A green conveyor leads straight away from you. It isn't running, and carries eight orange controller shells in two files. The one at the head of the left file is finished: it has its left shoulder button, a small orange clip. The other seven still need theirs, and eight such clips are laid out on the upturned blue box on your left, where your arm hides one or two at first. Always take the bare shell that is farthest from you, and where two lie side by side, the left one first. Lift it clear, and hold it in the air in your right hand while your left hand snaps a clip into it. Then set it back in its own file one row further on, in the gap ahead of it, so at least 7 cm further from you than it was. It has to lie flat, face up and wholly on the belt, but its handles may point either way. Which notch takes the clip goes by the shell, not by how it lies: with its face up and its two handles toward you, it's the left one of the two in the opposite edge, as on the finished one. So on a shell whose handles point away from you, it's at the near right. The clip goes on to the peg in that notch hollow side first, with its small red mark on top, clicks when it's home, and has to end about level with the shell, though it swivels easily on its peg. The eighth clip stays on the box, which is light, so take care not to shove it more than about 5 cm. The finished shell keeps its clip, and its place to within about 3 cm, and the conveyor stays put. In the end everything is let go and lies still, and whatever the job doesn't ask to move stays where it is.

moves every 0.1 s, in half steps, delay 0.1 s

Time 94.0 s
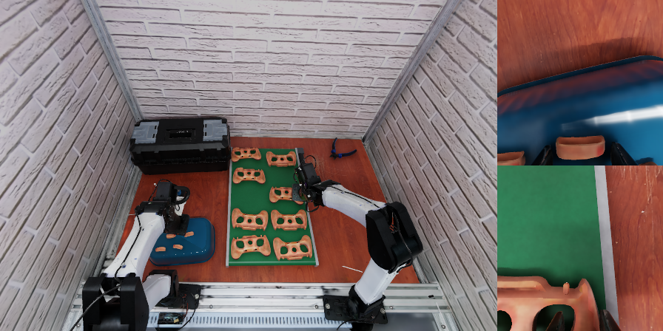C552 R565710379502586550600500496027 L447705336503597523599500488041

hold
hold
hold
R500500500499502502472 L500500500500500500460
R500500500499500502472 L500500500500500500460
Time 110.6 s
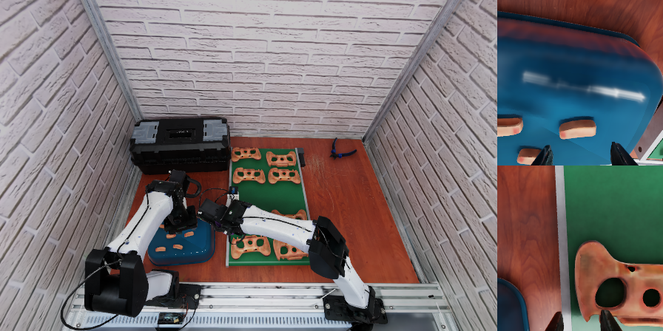C552 R495702346501587549600501496028 L456698330510599496596491527041

R512488507506504494500
R512488507506502494500
R512488507506502494500
R512488507504502493500
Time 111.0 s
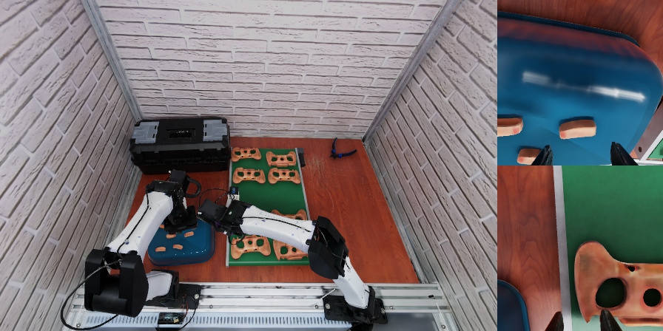C552 R496702346502586550600501495028 L456698330510599496596491527041

R511490505503502495500
R508492502
R506498501
R504498500
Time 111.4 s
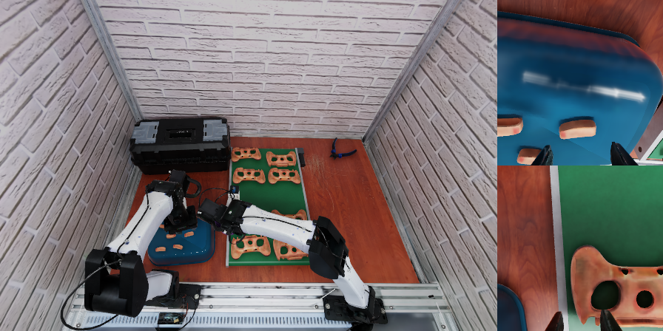C552 R497701346504586552600499495028 L456698330510599496596491527041

hold
hold
hold
hold
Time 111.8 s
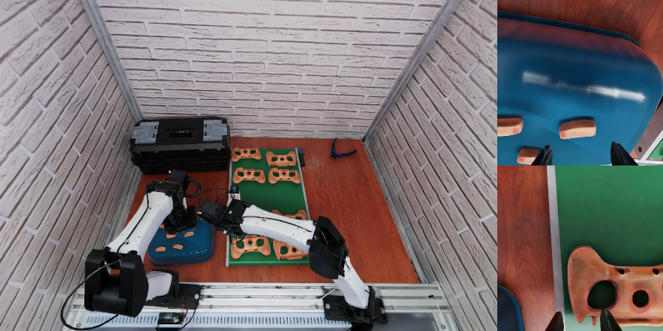C552 R497701346504586552600498495028 L456698330510599496596491527041

R498506503 L500504500
R499514506 L500508500
R498526511501498503500 L500516500
R499536513 L501520503
R502544513 L499520506
R501532510 L499514509
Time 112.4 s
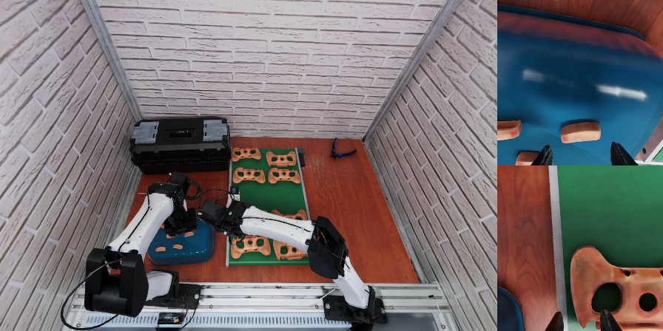C552 R496703347503585552600499495028 L456701329510599495596492528041

R500528512 L501512510
R501530510 L501512510
R504534509 L502514508
R505538508499496497500 L500514507
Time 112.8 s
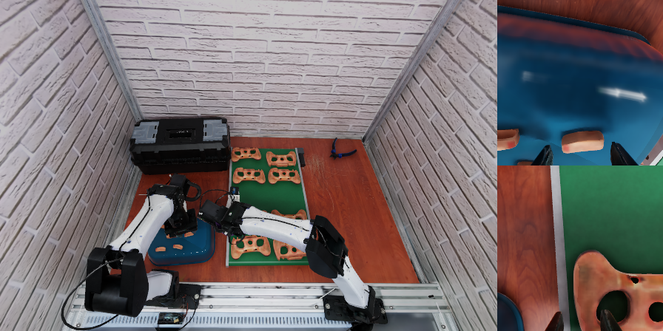C552 R496705348502585553600501495028 L456703329510599496596491528041

R506532506 L500512507
R504528505 L500512507
R503526507 L502510508
R506524506 L502508508
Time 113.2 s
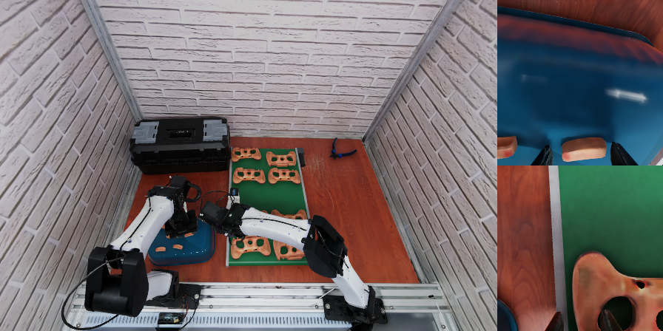C552 R496708349501585553600501495028 L456704329510599496596491528041

R507524504 L500506507
R508520502 L501506505
R508518502 L502506504
R508518502 L502506504
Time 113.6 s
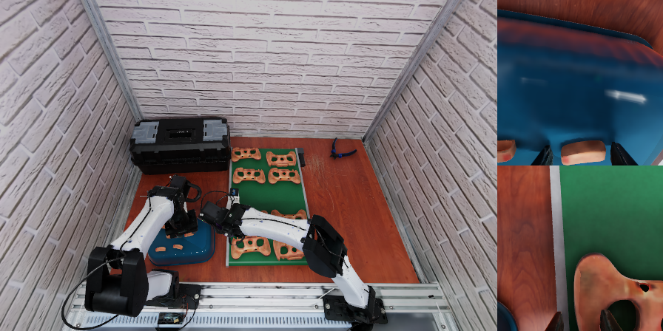C552 R495708349501585553600501495028 L456704329511599497596491528041

R508518502 L501506503
R506514501 L501504503
R503508502
R500504500
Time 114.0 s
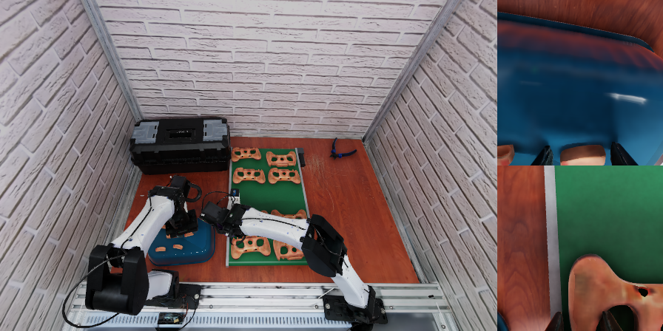C552 R497710349502585553600500496028 L456705330510599497596491528041

hold
hold
hold
hold
R499502497497500501471 L500500500500500500460
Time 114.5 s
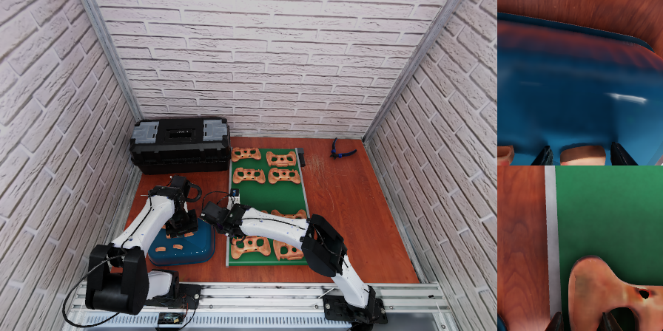C552 R497710349502585553600500496028 L456705330510599497596491528041

R499502497497500501471 L500500500500500500460
R499502497497500501488 L500500500500500500472
R501502498498500499488 L500500500500500500472
R501502498498500499488 L500500500500500500472
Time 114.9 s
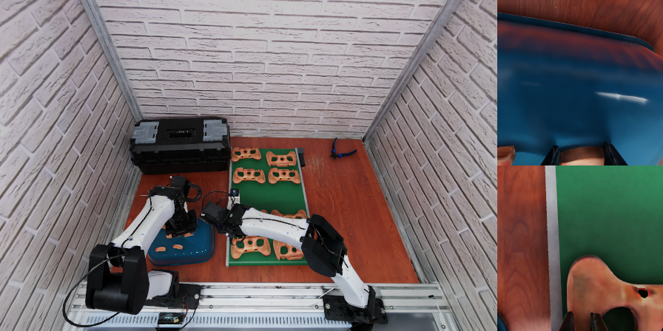C552 R496710349502585553600500496013 L456705330510599496596491528030

R501494498 L500496500
R501486498 L500494500
R500466496498496499490 L500488500
R501444494498494499490 L500482500
R502422485500482496490 L503470499500504500490
R502400478502472497490 L505462499501506498490
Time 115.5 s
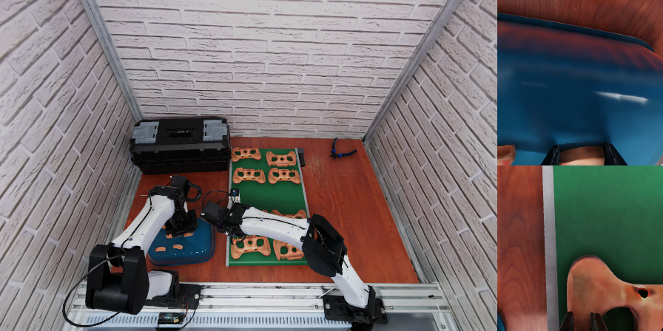C552 R497709348503586550600497498013 L456704330510599497596491527030

R507390462501454494490 L510456495501512498490
R507378446502440492490 L515452490501516498490
R510390426502426489490 L522446487502524497490
R511412416499420486490 L525442485503528495490
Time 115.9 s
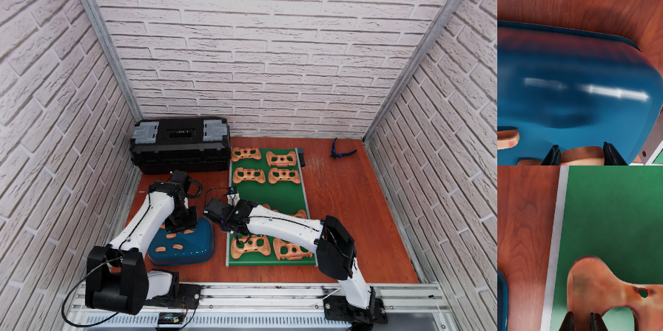C552 R499697342497588548597491522013 L458699331510599497597491521030

R514438408499416483490 L529440483504534493490
R514450408499416483490 L536440480505538491490
R512454407498416485490 L541444478505542491490
R508450406498416487490 L543446479505544491490
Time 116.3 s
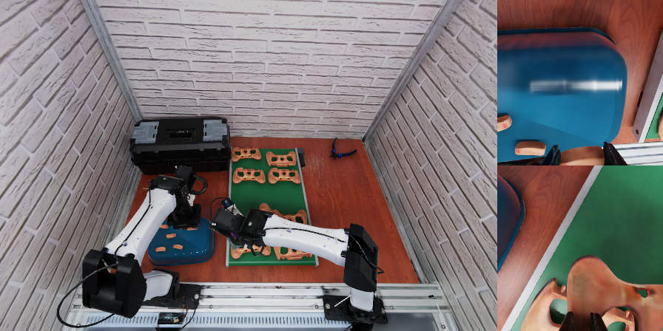C552 R503694328490591540579483559013 L463691330512599498599488502030

R510450406499416490490 L545448480506544490490
R516452404498414487490 L546450481506544490490
R519456404498416487490 L549454481506544490490
R519458404497416486490 L551458482505544491490
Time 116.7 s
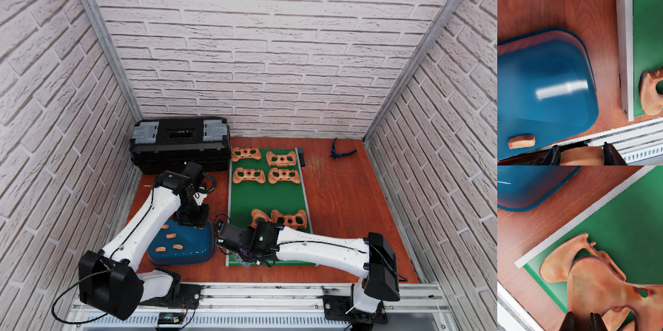C552 R505691315484593532552480583013 L469686329515599498597485482030

R519462411497422489490 L552462485503544490490
R519464418497430489490 L553466486503544490490
R517466438497446493490 L555468487503544490490
R512468453499460497490 L557466488505544489490
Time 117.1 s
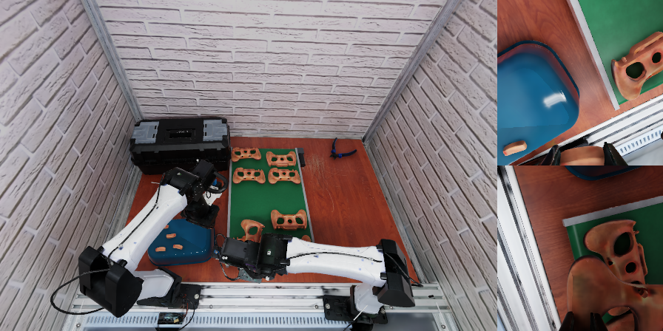C552 R508688301483596522513480597013 L478680328518598498588483456030

R509470473499474502490 L557466488505544489490
R505470484501484505490 L557466488505544489490
R502470489502490508490 L557466488503544490490
R501468491502494508490 L557466488505544491490
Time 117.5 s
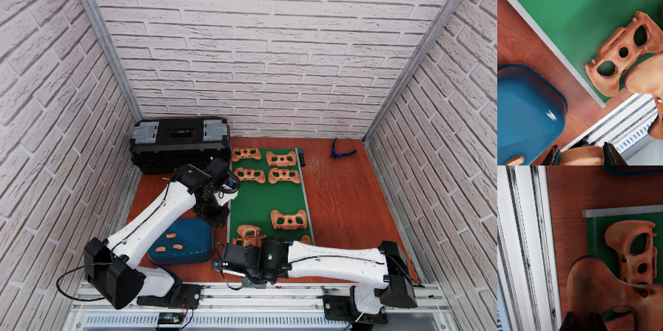C552 R509689299484597519503481598013 L487676328521598496575481437030

R501470491501496510490 L555466487506544490490
R501470491501496510490 L556466485505544489490
R500472493501498510490 L555466487505544489490
R499484495 L555466487503546490490
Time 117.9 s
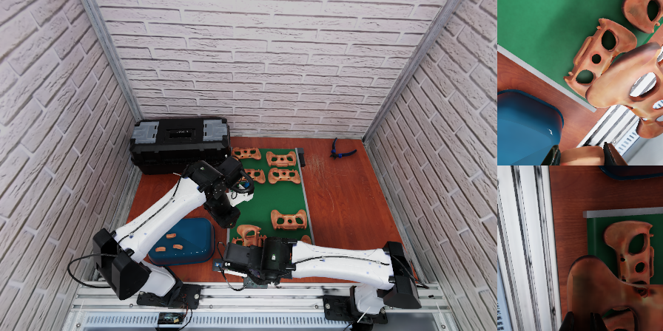C552 R509685298480596519502481598013 L496672327523597495559482421030

R497498498 L554468484503546490490
R498504499 L551468482503546490490
R497504501 L545474480503546490490
R497504501 L540478477505546489490
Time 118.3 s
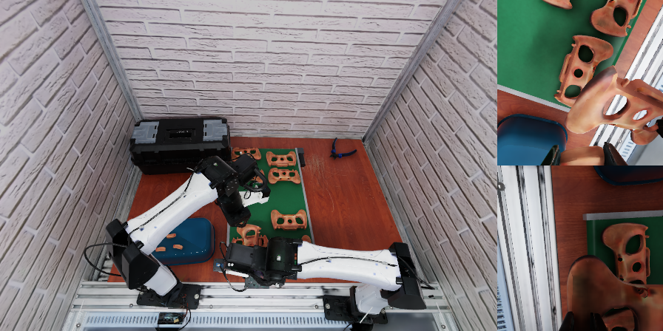C552 R509684298479596519502481598013 L504669327525597492539483409030

R497504501 L530484474503546490490
R497504501 L527488472503546490490
R497504501 L521490473502542489490
R497504501 L518494474502538489490
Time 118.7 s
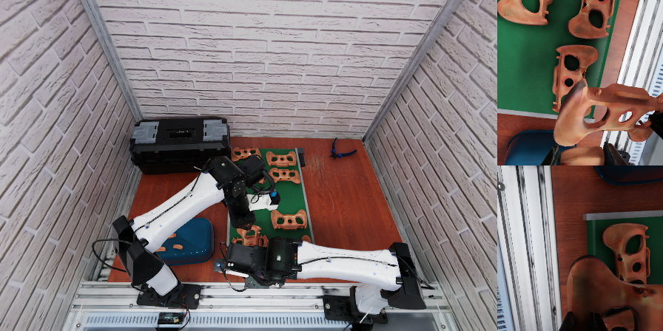C552 R509684298479596519502481598013 L508668324525596490518485403030

R497504501 L513496475502532489490
R497504501 L508498475501528491490
R497504501 L505500477500520493490
L504496479500516493490
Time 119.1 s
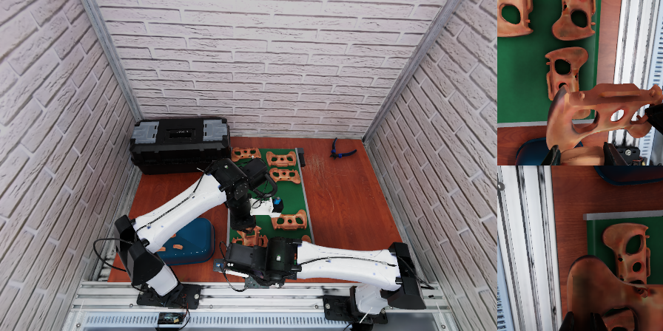C552 R509684298479596519502481598013 L508670322525596487505485401030

L505492484500510493490
L506488487501506491490
L506488487499504490490
L506488487498504492490
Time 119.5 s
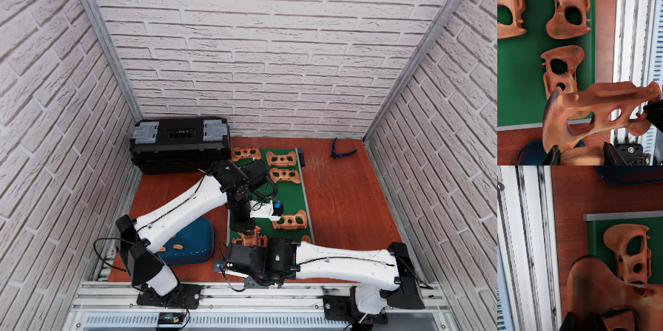C552 R509685298479596519502481598013 L508670321524596486502485401030

L506486487498504492490
L503486490500502493490
L502488492501502494490
L500492496
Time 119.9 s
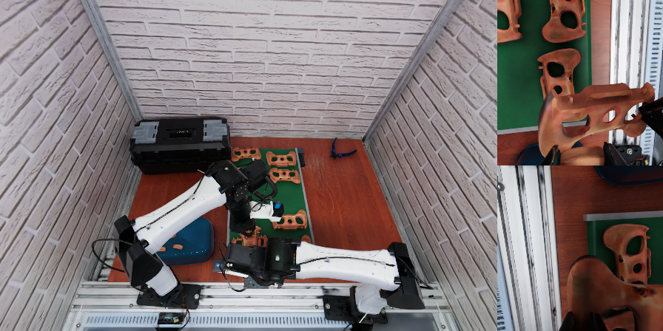C552 R509685298479596519502481598013 L509669320526595485500485401030

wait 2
L501504503
L501504503
L499504502
L499504502
L500504500
hold
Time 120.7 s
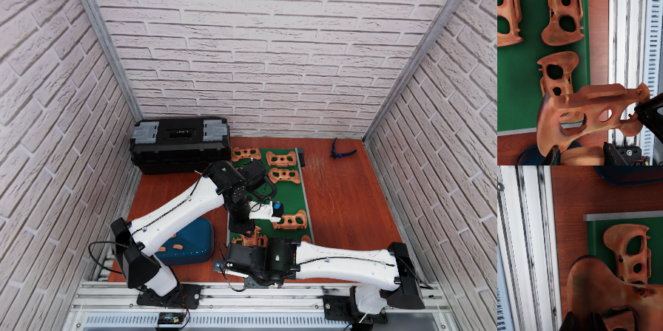C552 R509685298479596519502481598013 L509668320528595486499485401030

hold
L511500502
L520500503500498500490
L539502505502496501490
L558500509504494500490
L569508514507492497490
